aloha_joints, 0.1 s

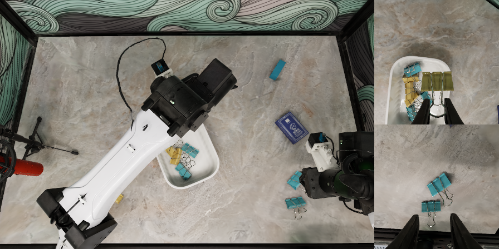R joints -5 71 54 -65 -2 -11, 219 -320 115, 15 1 -99, 11 -99 1, 37. L joints -44 131 140 -85 -21 -72, 390 14 193, 42 10 -90, 48 -87 13, 20. Camera 166 -4 753, 30 1 -95, 0 -100 -1
[-0.774, 2.284, 2.447, -1.484, -0.374, -1.265, 0.22, -0.092, 1.232, 0.950, -1.136, -0.031, -0.195, 0.39]

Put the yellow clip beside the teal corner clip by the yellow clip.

[-0.765, 2.213, 2.347, -1.447, -0.375, -1.248, 0.00, -0.042, 1.242, 0.955, -1.130, -0.025, -0.118, 0.55]
